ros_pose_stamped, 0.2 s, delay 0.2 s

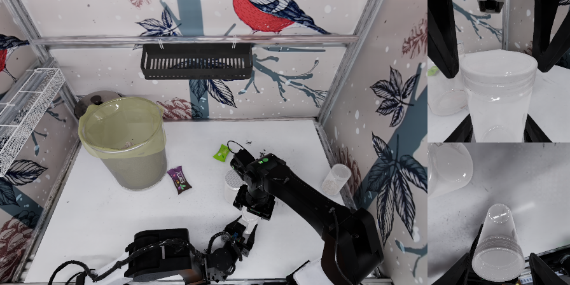R 213 -176 125, 1 1 -100, -43 -90 -1, 68. L 203 -168 57, 83 -56 -1, -56 -83 0, 54. Camera -128 -56 873, 65 0 -76, -1 -100 -1
right_pose: {position: {x: 0.2133, y: -0.1759, z: 0.1253}, orientation: {x: -0.976, y: 0.218, z: -0.002, w: 0.006}}
right_gripper: {position: 0.0682}
left_pose: {position: {x: 0.2029, y: -0.1681, z: 0.0571}, orientation: {x: 0.680, y: -0.208, z: 0.672, w: 0.209}}
left_gripper: {position: 0.0538}

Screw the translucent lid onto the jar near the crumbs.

right_pose: {position: {x: 0.2127, y: -0.1756, z: 0.1294}, orientation: {x: -0.998, y: 0.055, z: -0.008, w: 0.011}}
right_gripper: {position: 0.0398}
left_pose: {position: {x: 0.2028, y: -0.1682, z: 0.0571}, orientation: {x: 0.680, y: -0.208, z: 0.672, w: 0.208}}
left_gripper: {position: 0.0406}
